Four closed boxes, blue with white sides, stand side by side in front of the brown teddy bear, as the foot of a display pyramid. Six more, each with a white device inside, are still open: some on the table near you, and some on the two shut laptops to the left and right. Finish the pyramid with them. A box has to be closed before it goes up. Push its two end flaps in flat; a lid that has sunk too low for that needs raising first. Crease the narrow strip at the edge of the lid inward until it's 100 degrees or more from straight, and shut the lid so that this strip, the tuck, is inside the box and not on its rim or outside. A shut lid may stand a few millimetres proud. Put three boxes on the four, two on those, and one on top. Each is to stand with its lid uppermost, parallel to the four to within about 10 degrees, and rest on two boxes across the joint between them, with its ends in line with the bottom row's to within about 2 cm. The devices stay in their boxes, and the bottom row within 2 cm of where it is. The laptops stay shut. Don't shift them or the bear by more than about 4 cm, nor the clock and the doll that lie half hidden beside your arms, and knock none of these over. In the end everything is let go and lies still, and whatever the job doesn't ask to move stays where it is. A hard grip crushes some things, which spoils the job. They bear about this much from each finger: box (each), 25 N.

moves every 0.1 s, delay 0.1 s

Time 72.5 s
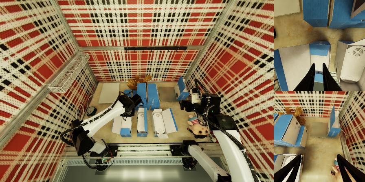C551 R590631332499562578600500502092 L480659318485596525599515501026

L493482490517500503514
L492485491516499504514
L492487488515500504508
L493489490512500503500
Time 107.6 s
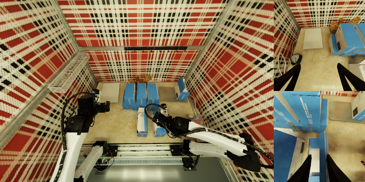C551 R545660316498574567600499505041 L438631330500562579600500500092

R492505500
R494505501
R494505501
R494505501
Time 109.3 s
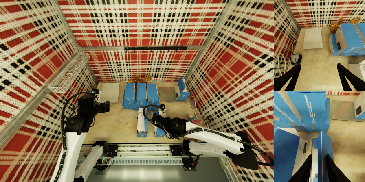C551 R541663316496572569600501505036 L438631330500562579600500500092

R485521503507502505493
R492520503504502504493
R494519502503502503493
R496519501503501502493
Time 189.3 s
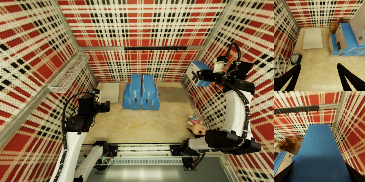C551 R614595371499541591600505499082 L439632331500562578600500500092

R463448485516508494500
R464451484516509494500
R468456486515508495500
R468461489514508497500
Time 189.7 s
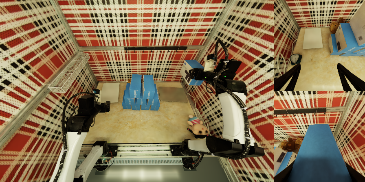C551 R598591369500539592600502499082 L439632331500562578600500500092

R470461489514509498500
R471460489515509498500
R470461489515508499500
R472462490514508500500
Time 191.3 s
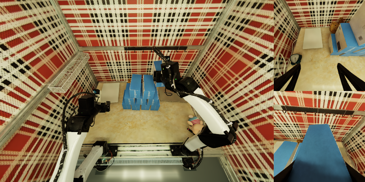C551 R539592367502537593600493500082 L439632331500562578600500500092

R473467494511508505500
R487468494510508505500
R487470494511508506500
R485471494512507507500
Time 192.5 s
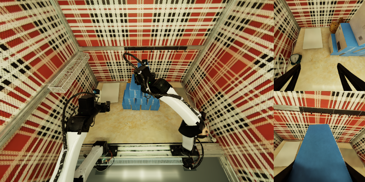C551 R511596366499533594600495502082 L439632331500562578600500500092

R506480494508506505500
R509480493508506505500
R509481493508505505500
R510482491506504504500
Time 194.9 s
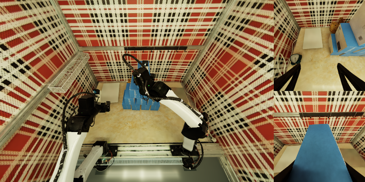C551 R512594364503527596600500497082 L439632331500562578600500500092

hold
hold
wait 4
R503502497
R506503494
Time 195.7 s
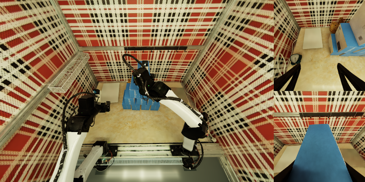C551 R512594364503527596600500497082 L439632331500562578600500500092

R504507495
R500506498
R496505501
R494506502
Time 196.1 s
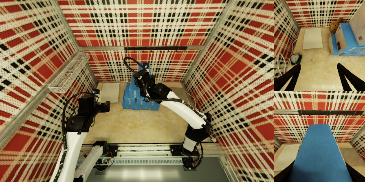C551 R513598363503528596600498497082 L439632331500562578600500500092

R495506502
R495506502
R496506501
R495507501
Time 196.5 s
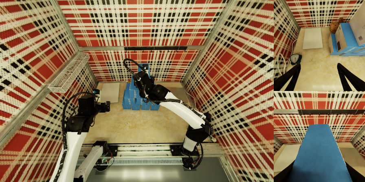C551 R512599364503527596600500497082 L439632331500562578600500500092

R495508502
R496508501
R496508501
R497507501
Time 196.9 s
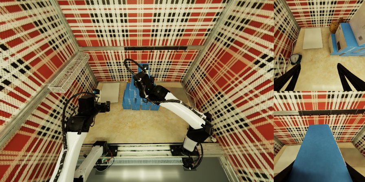C551 R512599364502526597600502497082 L439632331500562578600500500092

R497507500498500498500
R497507500498500498500
R497507500498500498500
R497507500498500498500
R497507500498500498500
R497507500
R497507501
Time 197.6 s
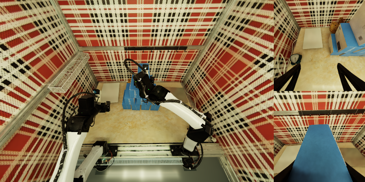C551 R512599364502526597600501497082 L439632331500562578600500500092

R497506501
R497506501
R497506501
R499505501
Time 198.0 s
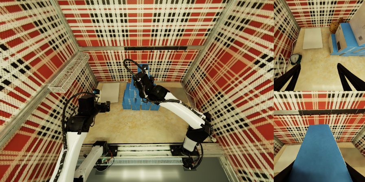C551 R511600364502526596600501497082 L439632331500562578600500500092

R499505501
R500505501
R500505501
R500504501
R500504501
R500504501
R500504501
R500504501
R500504501
R500504501
R500504501
R500504501
R500503501499500499514
R500502500499500498506
R500501500499500499508
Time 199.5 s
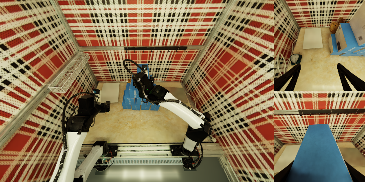C551 R511601364503527596600499497090 L439632331500562578600500500092

R503495498
R504490498
R503487498
R507473490504499505500
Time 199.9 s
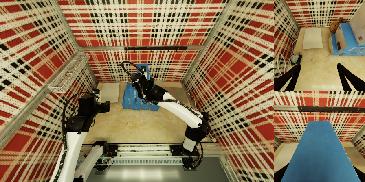C551 R511603364503529596600497497092 L439632331500562578600500500092

R510459482506497509500
R511455478507497510500
R511450474508496511500
R511449471508495511500
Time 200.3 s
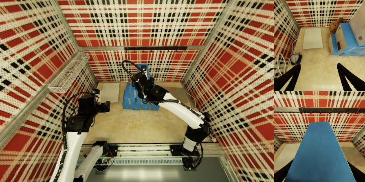C551 R511599361501527596600500499092 L439632331500562578600500500092

R511452471507495510500
R511455472507496510500
R511457472506496509500
R512465469505498508500
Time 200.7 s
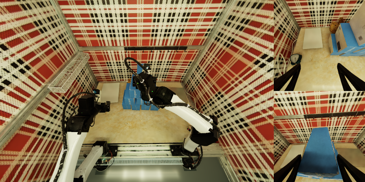C551 R511591355495523597600506504092 L439632331500562578600500500092

R513471465504500507500
R513475464504500506500
R513480467503500505500
R513484474502500504500
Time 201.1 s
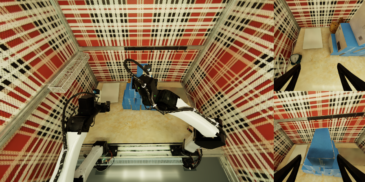C551 R510588345493521597599508506092 L439632331500562578600500500092

R511486480502500504500
R510489483501500503500
R509489484
R509488485501500503500
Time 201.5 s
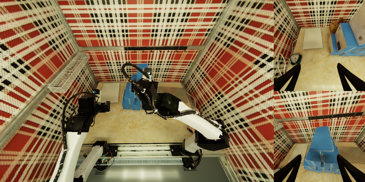C551 R509588341492522597600508506092 L439632331500562578600500500092

R508488486502500503500
R507488487502500503500
R507489488502500503500
R509488490501500503500
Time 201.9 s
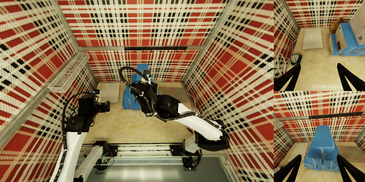C551 R508589339492522597600508506092 L439632331500562578600500500092

R510488493
R510487494501500503500
R510486495502500503500
R509485495502500504500
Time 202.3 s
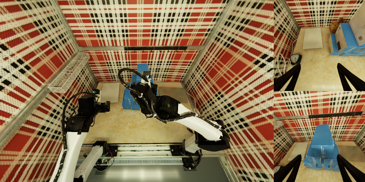C551 R508590338493522597600507506092 L439632331500562578600500500092

R509485495502499504500
R508486495502499504500
R506489497501500503500
R501495499
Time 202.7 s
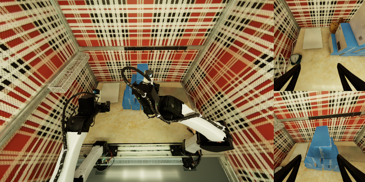C551 R511586337492521598599510506092 L439632331500562578600500500092

R497501501
R496505501
R496506501
R496506501
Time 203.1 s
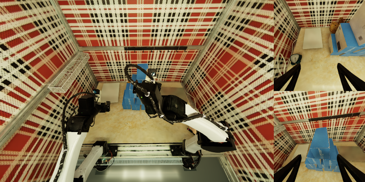C551 R512584337492520598599512506092 L439632331500562578600500500092

R496506502
R496505501
R498504501
hold
hold
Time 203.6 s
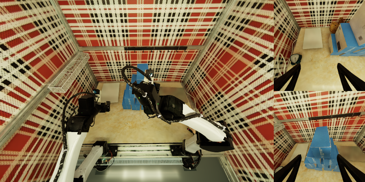C551 R510586337492521597599510506092 L439632331500562578600500500092

hold
hold
hold
hold
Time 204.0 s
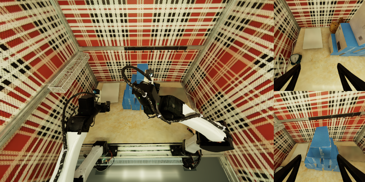C551 R510586337492521597599510506092 L439632331500562578600500500092

hold
hold
hold
hold
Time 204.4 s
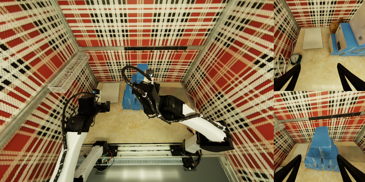C551 R510586337492521597599510506092 L439632331500562578600500500092

hold
hold
hold
hold
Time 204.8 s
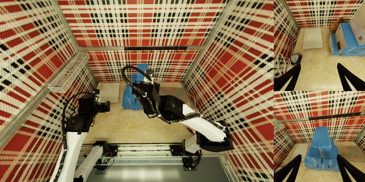C551 R510586337492521597599510506092 L439632331500562578600500500092

done
